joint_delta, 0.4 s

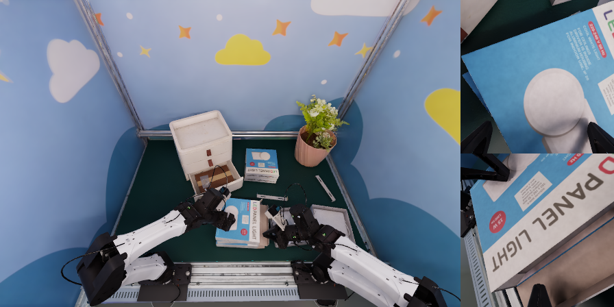R joints 37 44 20 -23 -33 8, 123 -97 100, 13 77 -62, 70 -52 -49, 0. L joints -46 68 41 -28 7 -19, 196 73 111, 31 -48 -82, -54 -80 26, 92. Camera -127 59 897, 65 -1 -76, 0 -100 1

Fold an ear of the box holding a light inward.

R429518528438434416500 L501514483474488508501
